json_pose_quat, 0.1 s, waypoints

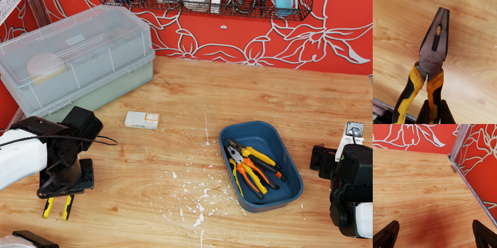R 356 -341 99, 88 -31 -37, -25 -95 21, 95. L 180 299 76, 12 22 -97, 36 -92 -16, 15. Camera -109 1 724, 62 7 -78, 13 -99 1
{"right": {"position": [0.356, -0.341, 0.099], "rotation": [0.158, 0.826, -0.045, 0.540], "gripper": 0.095}, "left": {"position": [0.180, 0.299, 0.076], "rotation": [0.098, -0.977, -0.175, -0.077], "gripper": 0.015}}

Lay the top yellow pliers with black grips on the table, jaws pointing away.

{"left": {"position": [0.165, 0.345, 0.054], "rotation": [0.065, -0.986, -0.138, -0.063], "gripper": 0.000}}
